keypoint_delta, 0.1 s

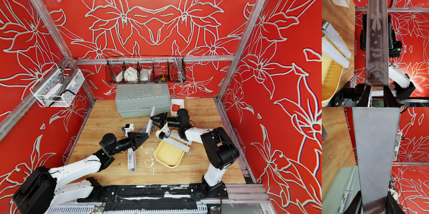R -67 632 467, -98 1 17, -1 -100 2, 32. L -96 629 356, 92 3 40, 2 -100 3, 16. Camera 859, -2 74 67, 100 3 0

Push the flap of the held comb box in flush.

R499500499498493493498507492 L500500498500504502500495503
